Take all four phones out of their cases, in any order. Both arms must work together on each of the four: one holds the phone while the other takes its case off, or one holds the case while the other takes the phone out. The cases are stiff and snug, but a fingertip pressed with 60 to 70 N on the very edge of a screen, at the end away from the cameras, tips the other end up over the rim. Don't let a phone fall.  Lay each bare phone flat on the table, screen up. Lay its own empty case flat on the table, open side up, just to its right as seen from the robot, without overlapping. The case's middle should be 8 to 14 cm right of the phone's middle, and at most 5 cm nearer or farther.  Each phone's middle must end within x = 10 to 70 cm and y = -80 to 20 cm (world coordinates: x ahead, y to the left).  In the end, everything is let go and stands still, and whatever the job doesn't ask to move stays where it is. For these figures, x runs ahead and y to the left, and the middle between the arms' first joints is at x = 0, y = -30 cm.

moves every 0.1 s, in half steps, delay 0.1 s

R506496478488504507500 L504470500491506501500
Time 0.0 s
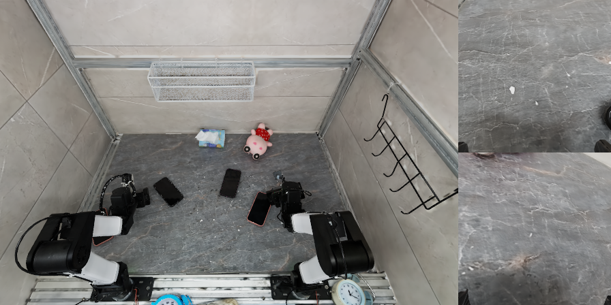C550 R561705376510551585593464511091 L397710371480555581598506520092

R511492459474508515500 L508442498480512502500
R508488463479508515500 L508438502485512502500
R511488459473510518500 L535450496483514503500
R511506447464512518500 L559494475471514503500
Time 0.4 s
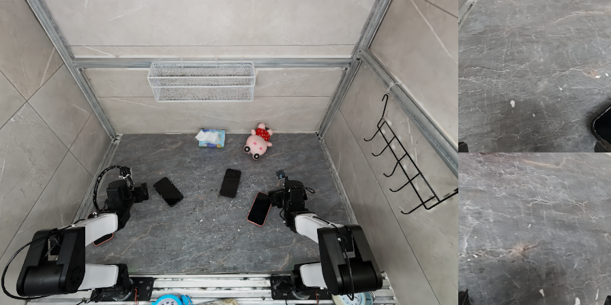C550 R562702371509558581595470511091 L399699372483556581598506517092

R512510449465510516500 L559512470471512503500
R510502450468512516500 L565498476480508502500
R509504448468512516500 L561490481488502503500
R510502446466512517500 L570488480489500504500
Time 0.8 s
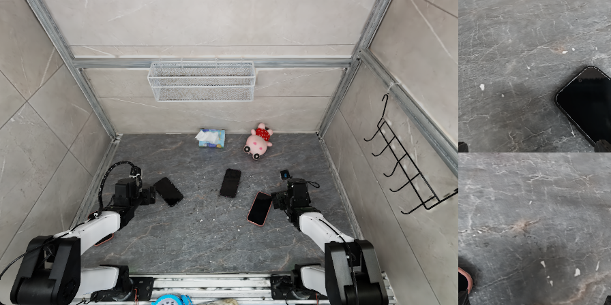C550 R563702366508569572597477511091 L410702368490567574599509506092

R508500458475510512500 L547486489495498503500
R508500458473510513500 L542484489495496503500
R508500454471510514500 L547484489494494501500
R509494448470514515500 L568482486494498501500
